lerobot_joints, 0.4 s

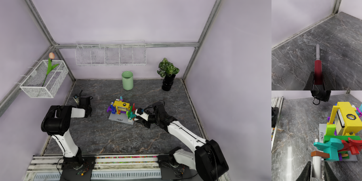R joints 25 67 35 -10 -42 -32, 227 -75 144, 22 84 -50, 97 -25 1, 26. L joints -2 108 44 25 -41 -27, 422 400 46, 60 63 -50, 72 -69 0, 12. Camera -117 -55 878, 63 -1 -77, -2 -100 0
{"right_j1.pos": 25.2, "right_j2.pos": 66.9, "right_j3.pos": 34.6, "right_j4.pos": -10.2, "right_j5.pos": -42.2, "right_j6.pos": -31.6, "right_grip.pos": 28, "left_j1.pos": -2.0, "left_j2.pos": 107.5, "left_j3.pos": 43.8, "left_j4.pos": 24.7, "left_j5.pos": -41.0, "left_j6.pos": -27.3, "left_grip.pos": 13}

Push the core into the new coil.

{"right_j1.pos": 25.2, "right_j2.pos": 66.9, "right_j3.pos": 34.6, "right_j4.pos": -10.2, "right_j5.pos": -42.2, "right_j6.pos": -31.6, "right_grip.pos": 27, "left_j1.pos": -9.6, "left_j2.pos": 93.6, "left_j3.pos": 43.3, "left_j4.pos": -0.4, "left_j5.pos": -38.7, "left_j6.pos": -41.4, "left_grip.pos": 0}
